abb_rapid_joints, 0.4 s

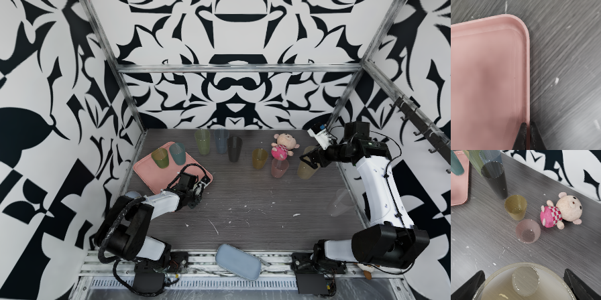R joints -8 77 83 -61 -31 -36, 337 -271 287, 56 43 -71, 61 -80 0, 80. L joints -21 81 29 -6 -1 28, 287 203 21, 49 -16 -86, -68 -69 -26, 3. Camera -146 61 896, 63 0 -78, 0 -100 0
T_ROB_R: MoveAbsJ [-8.4,77.5,82.9,-61.2,-30.6,-36.4], vmax, fine, tool0;
T_ROB_R: g_MoveTo 80.2;
T_ROB_L: MoveAbsJ [-21.0,81.4,29.1,-5.5,-1.0,28.4], vmax, fine, tool0;
T_ROB_L: g_MoveTo 3.2;

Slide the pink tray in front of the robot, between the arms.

T_ROB_R: g_MoveTo 69.2;
T_ROB_L: MoveAbsJ [-27.6,79.2,35.0,-15.6,-2.7,18.7], vmax, fine, tool0;
T_ROB_L: g_MoveTo 0.0;
